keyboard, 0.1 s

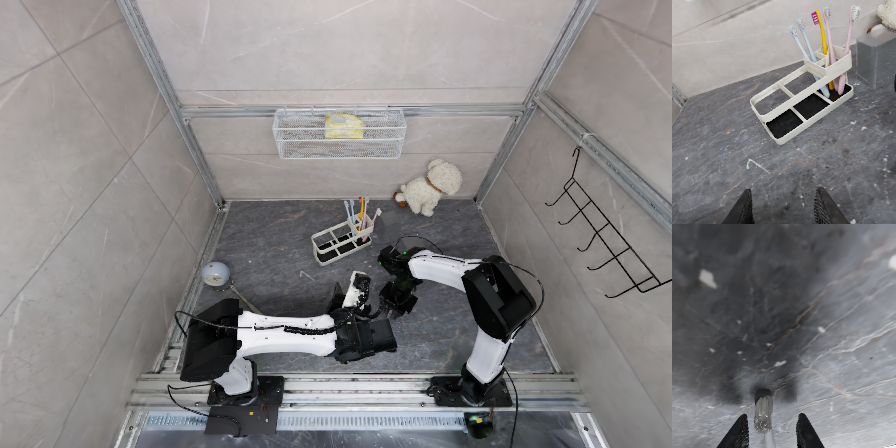R 174 853 350, -14 96 -23, 80 -2 -60, 30. L 18 677 348, -10 29 95, 94 33 -1, 33. Camera 877, 0 76 65, 100 1 0

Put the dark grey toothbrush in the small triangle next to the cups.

R> f2
